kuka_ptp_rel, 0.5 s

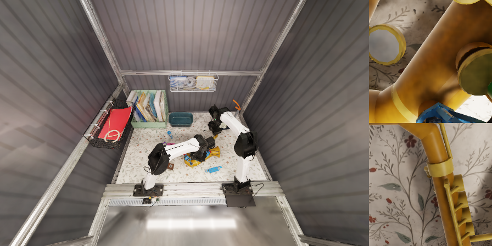R joints 17 117 109 -79 -2 90, 384 -177 147, 4 5 -100, -95 -31 -5, 50. L joints -62 115 99 -73 -1 -38, 175 -39 111, -1 0 -100, -40 -92 1, 25. Camera -125 54 897, 63 0 -77, -1 -100 -1

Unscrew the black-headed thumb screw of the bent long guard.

R: GRIP(50.4)
L: PTP_REL {A1 0.08, A2 0.14, A3 0.18, A4 -0.03, A5 0.22, A6 43.16}
L: GRIP(25.7)
